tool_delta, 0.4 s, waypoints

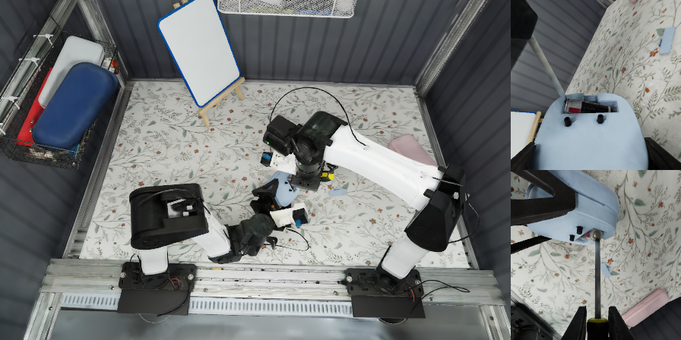R 143 696 390, 16 96 25, 27 -28 92, 17. L 79 782 379, 48 18 86, 43 80 -41, 88. Camera 885, 1 86 51, 100 -1 0

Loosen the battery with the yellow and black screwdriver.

R499501498501501500483 L501501500499501499459
